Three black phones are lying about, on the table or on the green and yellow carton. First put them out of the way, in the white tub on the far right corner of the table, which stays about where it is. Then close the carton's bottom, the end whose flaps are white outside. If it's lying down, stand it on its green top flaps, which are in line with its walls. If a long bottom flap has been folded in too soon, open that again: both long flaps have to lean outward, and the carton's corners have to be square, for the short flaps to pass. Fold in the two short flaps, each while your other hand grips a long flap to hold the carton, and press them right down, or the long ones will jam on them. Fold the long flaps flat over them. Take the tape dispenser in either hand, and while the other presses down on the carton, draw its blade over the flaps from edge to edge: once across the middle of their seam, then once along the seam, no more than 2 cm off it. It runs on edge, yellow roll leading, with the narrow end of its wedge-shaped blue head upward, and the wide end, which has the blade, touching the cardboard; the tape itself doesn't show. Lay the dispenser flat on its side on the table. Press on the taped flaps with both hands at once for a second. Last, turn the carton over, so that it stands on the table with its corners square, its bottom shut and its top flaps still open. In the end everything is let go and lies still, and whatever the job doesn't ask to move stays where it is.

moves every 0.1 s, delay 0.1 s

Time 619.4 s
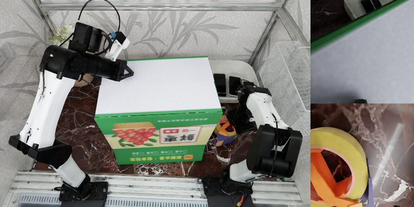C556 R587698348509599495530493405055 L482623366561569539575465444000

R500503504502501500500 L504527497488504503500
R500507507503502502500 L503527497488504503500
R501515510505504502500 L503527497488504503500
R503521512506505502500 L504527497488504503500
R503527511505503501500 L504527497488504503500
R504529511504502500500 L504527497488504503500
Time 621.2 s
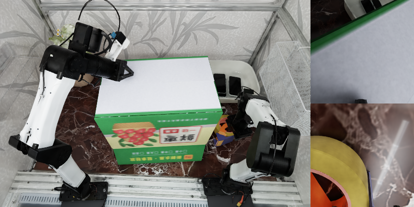C556 R588707347507600497525495403055 L482623366561569539575465444000

L503527497488504503500
R500500503 L504526497488504503500
R499500505 L504527497488504503500
R499499508501500500500 L503527497488504503500
R498499509 L504527497488504503500
R498500508 L504527497488504503500
R498502507501500500500 L504527497488504503500
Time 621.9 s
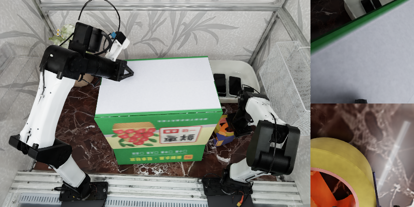C556 R588707349507600498526497403055 L482623366561569539575465444000

R499508504 L504527497488504503500
R499512503502501500500 L504527497488504503500
R500516502 L503527497488504503500
R500520499 L503526497489504503500
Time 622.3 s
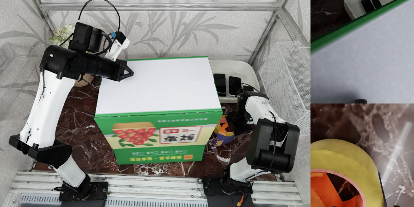C556 R588707351507600499526498404055 L482623366561569539575465444000

R499519496499501500500 L504527497488504503500
R499521493497500500500 L504527497488504503500
R499521493497500500500 L503527497488504503500
R499520493496501501500 L504527497488504503500
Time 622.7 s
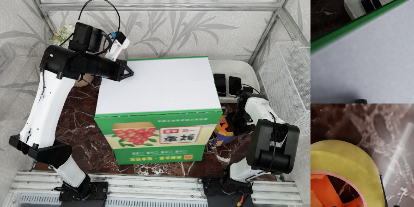C556 R588708351507600501526499403055 L482623366561569539575465444000

R499520493496501501500 L504527497488504503500
R499520493496501501500 L504527497489504503500
R498520493496501501500 L503527497489504503500
R498520493496500501500 L504527497488504503500
R498520493496500501500 L504527497488504503500
R498520493496501501500 L503527497488504504500
R498516492496500501500 L503527497488504504500
R498513490496500501500 L504527497488504503500
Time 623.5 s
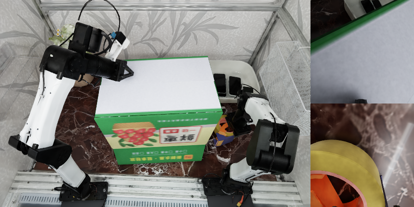C556 R588708351507600501526499403055 L482623366561569539575465444000

R499503493497498500500 L503527497488504503500
R500494496499496500500 L504527497489504503500
R503490501501486499500 L504527497489504503500
R506487506503477499500 L504527497489504503500
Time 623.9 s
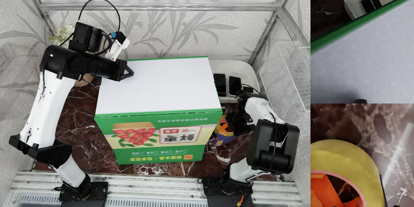C556 R588707351507600501528499404055 L482623366561569539575465444000

R510490510504465498492 L503527497488504503500
R513494511503458498492 L503527497488504503500
R514497509502456498491 L504527497488504504500
R514499510502457498495 L504527497488504503500
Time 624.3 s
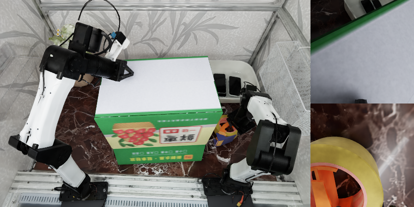C556 R590705352507600503556499417046 L482623366561569539575465444000

R511500510502467498500 L503527497488504503500
R507502509502477499500 L503527497488504503500
R505503509502487499500 L503527497489504503500
R504505509503494499500 L504527497489504503500
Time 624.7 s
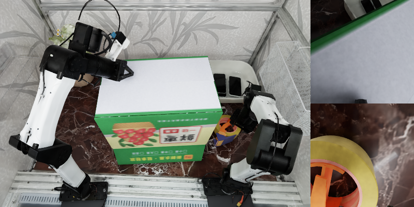C556 R593705352506600505578499437043 L482623366561569539575465444000

R504508509503498499500 L503527497488504503500
R504512508503499499500 L503527497488504504500
R504516506 L503527497488504503500
R503519503 L504527497488504503500
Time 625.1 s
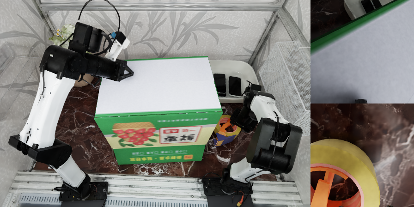C556 R593706354507600507580499440043 L482623366561569539575465444000

R502521501 L504527497488504503500
R502521501 L504527497488504503500
R502518499500500500500 L503526497489504503500
R502515498 L503527497488504503500
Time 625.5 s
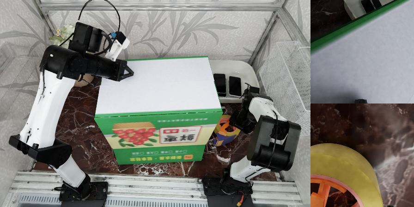C556 R594710354507600507580499440043 L482623366561569539575465444000

R502511499 L504527497489504503500
R501509499 L504527497488504503500
R501508499 L503527497488504503500
R501507498 L504527497488504503500
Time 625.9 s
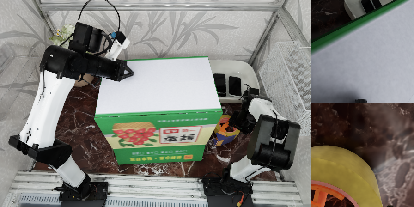C556 R594712354507600507580499440043 L482623366561569539575465444000

R500507498 L503527497488504503500
R500508497 L504527497488504503500
R500506498 L503527497488504503500
R501504499 L503527497488504503500
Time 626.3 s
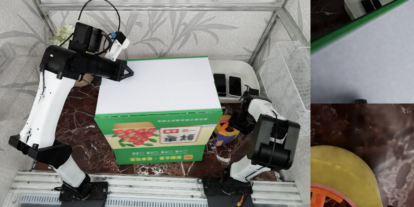C556 R594712353507600507580499440043 L482623366561569539575465444000

L504527497488504503500
L504527497488504503500
L503527497488504503500
L503526497488504503500
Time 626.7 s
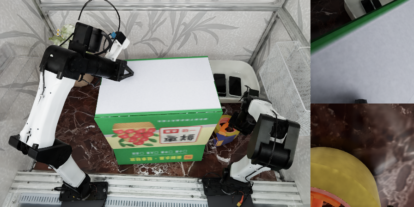C556 R594713353507599507580499440043 L482623366561569539575465444000

L504527497488504503500
R499502497498500501500 L502523496489503504500
R499504495497501501500 L501520496489503504500
R499504495497501501500 L501509496492502503500
R499502497 L500497496496501501500
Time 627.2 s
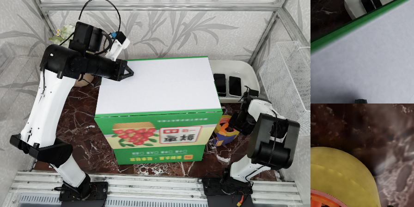C556 R594714353506600506580499440043 L482623366561570539575465444000

R499501498499501500466 L504489485499504499500
R499500499499501500466 L507481475503508496500
R499500499499501500482 L513479457504514494500
R499499500500501500486 L517477441505518492500
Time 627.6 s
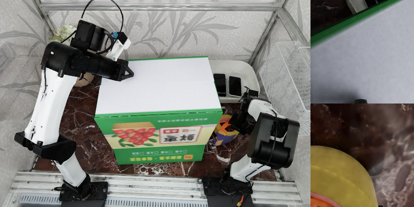C556 R594714352507600505580498440024 L483623363558572537577466445000

R498499499500501501486 L516481441505519492500
R498499498499501501486 L515485450506517491500
R498496496 L510492471506512492500
R498493494497500501490 L508500484504509494500
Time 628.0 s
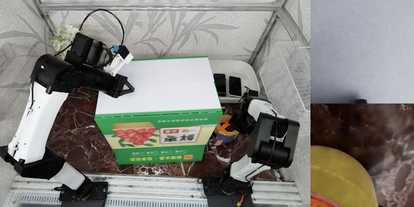C556 R594714352507600505580498440024 L484623347562572529570465438000

R499484493497500500490 L506506490500508497500
R501474494497499499490 L504512490496507500500
R503460498499495493490 L503516490493507502500
R506448506503491488490 L502521489491506503500
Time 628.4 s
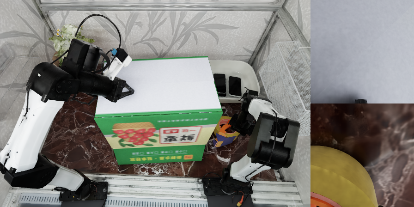C556 R593713350505600500580495440024 L484623345565569532569466436000

R507435515509483480490 L502522489490506504500
R505428519512476476490 L502523489489506504500
R500423520514472475490 L502523489489506504500
R498419519515471476490 L502523489489506504500
